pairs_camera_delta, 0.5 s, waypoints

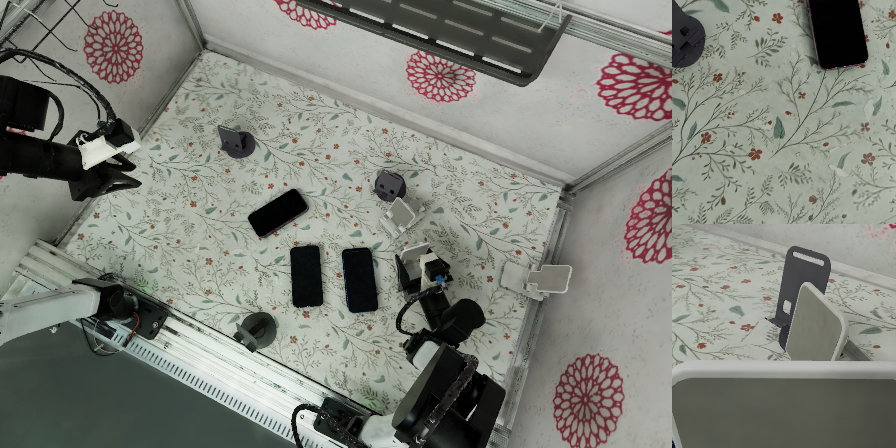R 175 73 783, -29 -84 46, 95 -29 8, 65. L -381 -90 638, 46 6 89, 39 88 -27, 31. Camera 853, 0 -30 -95

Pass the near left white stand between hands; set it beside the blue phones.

R: position x=-5 y=+7 z=+12 rotation rx=-0.7 ry=-1.9 rz=-1.5 grip=-15 | L: position x=+0 y=+0 z=+0 rotation rx=+0.1 ry=+0.0 rz=+0.0 grip=+1
